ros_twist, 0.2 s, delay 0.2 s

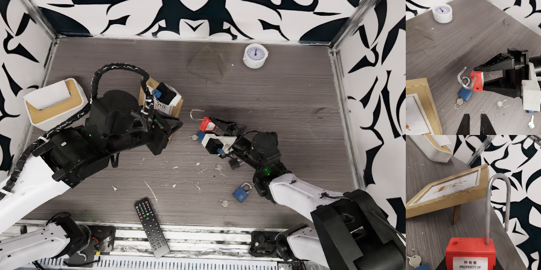R 321 -71 144, 60 78 -18, 67 -37 65, 38. L 284 18 247, 47 -65 -60, -73 -67 14, 13. Camera 66 -47 777, 34 0 -94, 3 -100 1

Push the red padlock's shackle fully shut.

right_twist: {linear: {x: 0.018, y: -0.025, z: 0.008}, angular: {x: -0.04, y: -0.28, z: -0.03}}
right_gripper: {position: 0.000}
left_twist: {linear: {x: -0.005, y: -0.025, z: 0.001}, angular: {x: 0.00, y: 0.00, z: -0.03}}
left_gripper: {position: 0.012}
